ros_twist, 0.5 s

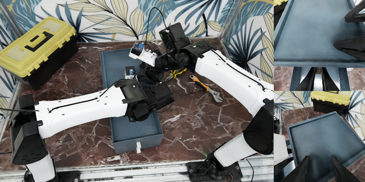R 317 -45 235, 26 68 -69, 95 -32 5, 60. L 242 -3 189, 68 12 -72, 13 -99 -3, 14. Camera -121 1 777, 55 -4 -83, -7 -100 0

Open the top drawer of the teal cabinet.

right_twist: {linear: {x: -0.001, y: -0.001, z: 0.001}, angular: {x: 0.00, y: 0.00, z: 0.00}}
right_gripper: {position: 0.060}
left_twist: {linear: {x: -0.143, y: 0.008, z: 0.002}, angular: {x: 0.09, y: 0.01, z: 0.03}}
left_gripper: {position: 0.000}
